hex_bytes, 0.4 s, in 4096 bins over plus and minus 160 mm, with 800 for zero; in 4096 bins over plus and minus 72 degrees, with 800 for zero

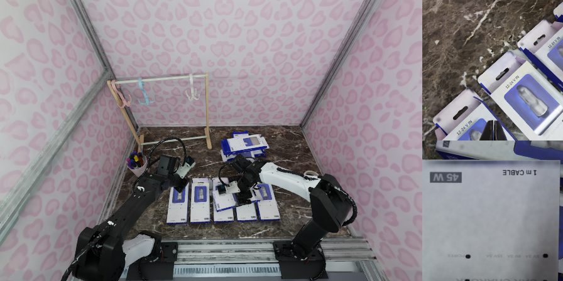R 109 797 328, -33 94 -11, -25 2 97, 89. L -116 747 388, 39 80 45, 75 0 -66, 0. Camera 876, 0 77 64, 100 0 0

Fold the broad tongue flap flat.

7FB8007FA7FE7FD7FD1CD7FB7FB7F88077FC812FFF
